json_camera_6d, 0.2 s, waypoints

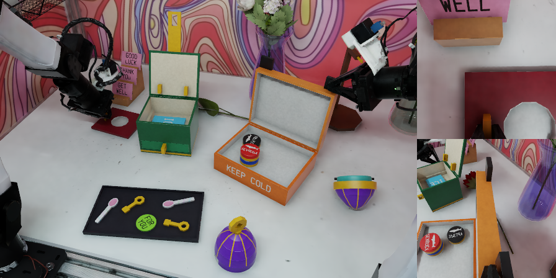R 248 -105 693, -68 -6 73, 66 -48 58, 0. L -271 -66 929, 19 37 91, 93 24 -29, 6. Camera 566, 0 -77 -64
{"right": {"position": [0.248, -0.105, 0.693], "rotation": [-0.309, -0.877, -0.367, 0.662, -0.476, 0.580], "gripper": 0.000}, "left": {"position": [-0.271, -0.066, 0.929], "rotation": [0.322, -0.898, 0.300, 0.928, 0.236, -0.290], "gripper": 0.006}}

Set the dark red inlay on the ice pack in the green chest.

{"right": {"position": [0.248, -0.105, 0.693], "rotation": [-0.309, -0.877, -0.368, 0.661, -0.476, 0.580], "gripper": 0.000}, "left": {"position": [-0.272, -0.072, 0.922], "rotation": [0.322, -0.897, 0.305, 0.928, 0.234, -0.291], "gripper": 0.000}}
